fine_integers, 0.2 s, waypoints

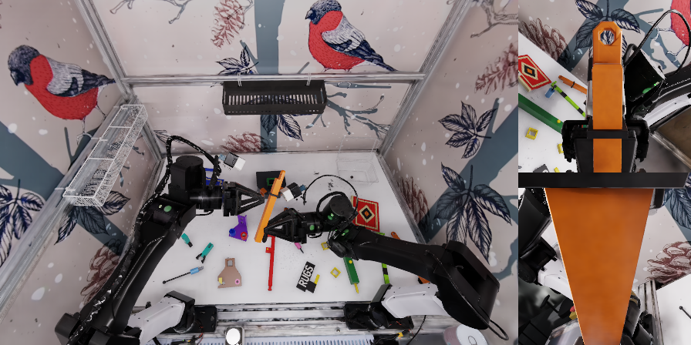R 161 41 309, -16 98 10, 76 19 -63, 17. L 211 67 377, 8 -98 -19, -76 -19 62, 31. Camera -126 65 876, 65 -1 -76, -2 -100 -1
16083,4147,30941,-12927,-7507,-5898,1747,21107,6674,37664,16733,-7054,6949,3076

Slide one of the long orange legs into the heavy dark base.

16083,4147,30941,-12927,-7507,-5898,0,20921,5683,36721,17114,-7245,6680,3154
